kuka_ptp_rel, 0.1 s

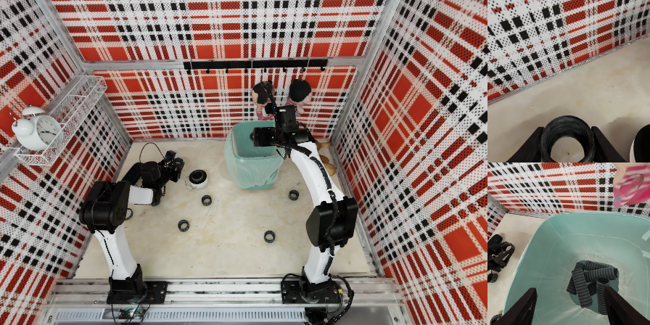R joints 14 103 106 -41 -17 8, 481 -141 298, 66 45 -60, 35 -89 -28, 70. L joints -2 115 51 48 16 18, 521 236 95, 91 -31 -27, -38 -90 -22, 44. Camera -129 -86 890, 63 1 -78, 0 -100 -2

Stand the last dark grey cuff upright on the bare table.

R: PTP_REL {A1 -0.82, A2 -0.79, A3 -0.73, A4 -0.24, A5 -0.45, A6 -0.30}
R: GRIP(80.4)
L: PTP_REL {A1 0.74, A2 0.93, A3 1.29, A4 -1.43, A5 0.11, A6 -1.21}
L: GRIP(0.0)
